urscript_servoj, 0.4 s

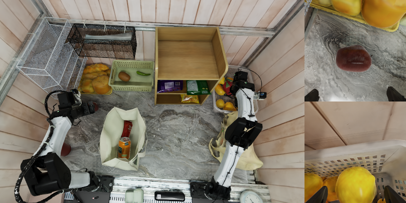R joints -14 147 137 -63 41 83, 504 -550 93, 4 -68 -73, -97 16 -19, 77. L joints 17 92 64 -33 4 -3, 382 406 123, 49 7 -87, 29 -95 8, 92. Camera 73 -2 930, 42 3 -91, 6 -100 0
servoj([-0.2490, 2.5632, 2.3840, -1.0968, 0.7191, 1.4402]) # right
rq_move(45) # right
servoj([0.2956, 1.6067, 1.1239, -0.5679, 0.0708, -0.0531]) # left
rq_move(3) # left

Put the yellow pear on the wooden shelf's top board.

servoj([-0.2650, 2.5813, 2.3410, -1.0175, 0.7053, 1.3932]) # right
rq_move(1) # left
